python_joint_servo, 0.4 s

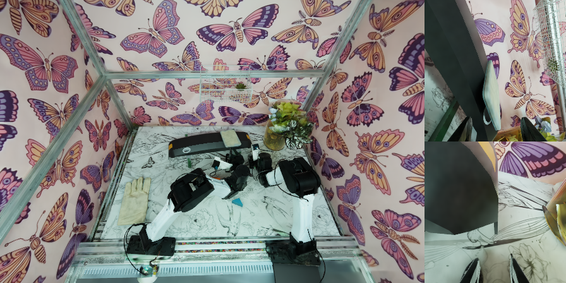R joints 16 127 52 52 7 -9, 506 -181 28, 91 13 -39, 22 -96 18, 33. L joints -56 131 74 55 -70 -74, 417 -27 157, 97 25 -1, 8 -29 95, 52. Camera -118 43 898, 63 3 -77, 5 -100 1
right.servo_j([0.279, 2.209, 0.901, 0.914, 0.119, -0.158])
right.gripper.move(0.033)
left.servo_j([-0.977, 2.285, 1.299, 0.956, -1.222, -1.291])
left.gripper.move(0.052)

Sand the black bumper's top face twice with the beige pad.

right.servo_j([0.278, 2.245, 0.941, 0.950, 0.113, -0.173])
right.gripper.move(0.032)
left.servo_j([-0.994, 2.490, 1.618, 0.888, -1.315, -1.404])
